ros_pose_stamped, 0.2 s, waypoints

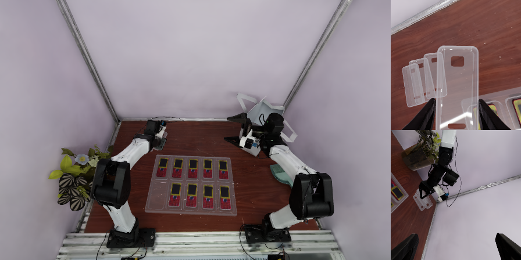R 352 -126 340, 12 99 -1, 33 -3 94, 94. L 452 223 127, 61 -2 -80, -33 -92 -22, 52. Camera -127 56 903, 65 -5 -76, -4 -100 3
right_pose: {position: {x: 0.3521, y: -0.1255, z: 0.3403}, orientation: {x: -0.161, y: -0.692, z: -0.700, w: 0.076}}
right_gripper: {position: 0.0939}
left_pose: {position: {x: 0.4522, y: 0.2231, z: 0.1273}, orientation: {x: -0.927, y: 0.198, z: -0.315, w: 0.054}}
left_gripper: {position: 0.0519}

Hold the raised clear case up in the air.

right_pose: {position: {x: 0.3622, y: -0.1001, z: 0.3087}, orientation: {x: -0.226, y: -0.673, z: -0.684, w: 0.168}}
right_gripper: {position: 0.0940}
left_pose: {position: {x: 0.4194, y: 0.2077, z: 0.1404}, orientation: {x: -0.902, y: 0.308, z: -0.302, w: -0.006}}
left_gripper: {position: 0.0496}
